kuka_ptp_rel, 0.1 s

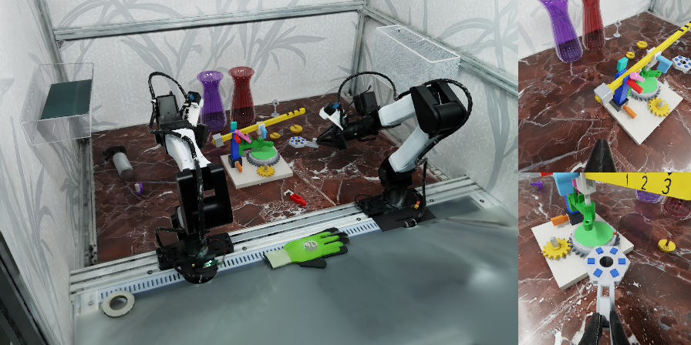R joints 2 64 21 1 -46 -34, 261 -178 105, 49 74 -46, 84 -55 1, 9. L joints 3 41 38 -31 35 22, 248 219 217, 70 -54 -47, -61 -79 0, 0. Camera -805 397 861, 76 -26 -60, -32 -95 0

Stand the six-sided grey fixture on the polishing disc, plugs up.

R: PTP_REL {A1 1.54, A2 0.58, A3 -0.31, A4 1.70, A5 0.86, A6 1.13}
R: GRIP(0.0)
